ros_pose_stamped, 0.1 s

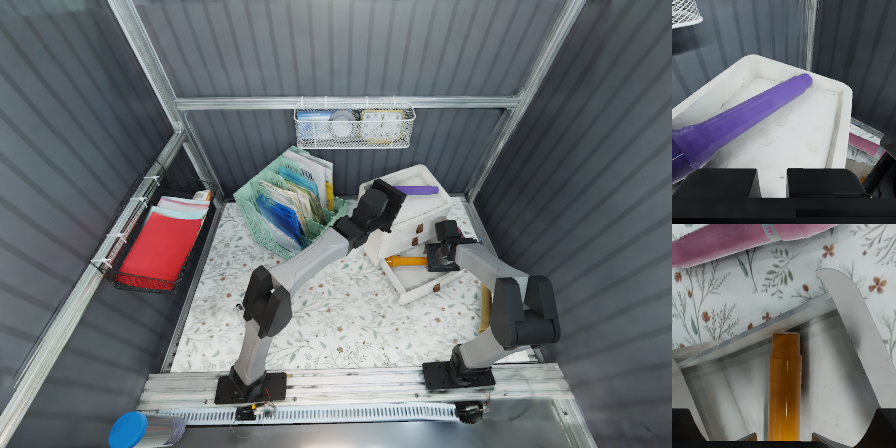R 358 -292 66, 38 -20 -90, -92 3 -40, 47. L 414 -148 254, 64 -69 -34, -74 -68 -1, 0. Camera -107 54 899, 62 -3 -79, -6 -100 -1
right_pose: {position: {x: 0.3578, y: -0.2922, z: 0.0660}, orientation: {x: -0.665, y: 0.714, z: -0.208, w: 0.075}}
right_gripper: {position: 0.0466}
left_pose: {position: {x: 0.4139, y: -0.1475, z: 0.2536}, orientation: {x: 0.748, y: -0.333, z: 0.527, w: 0.225}}
left_gripper: {position: 0.0000}

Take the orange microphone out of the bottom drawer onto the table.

right_pose: {position: {x: 0.3610, y: -0.2920, z: 0.0681}, orientation: {x: -0.663, y: 0.713, z: -0.214, w: 0.078}}
right_gripper: {position: 0.0465}
left_pose: {position: {x: 0.4112, y: -0.1434, z: 0.2242}, orientation: {x: 0.768, y: -0.336, z: 0.501, w: 0.215}}
